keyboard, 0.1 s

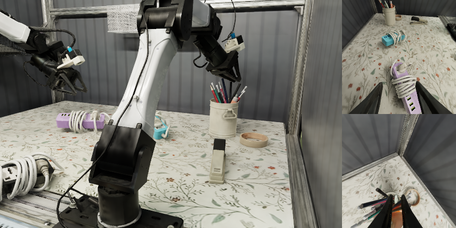R 214 108 847, 67 68 29, 54 -18 -82, 14. L -325 157 884, 79 58 -21, -24 -3 -97, 64. Camera 298, 0 26 96, 100 0 0

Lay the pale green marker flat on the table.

R> d1 f5 w1 k1 e1
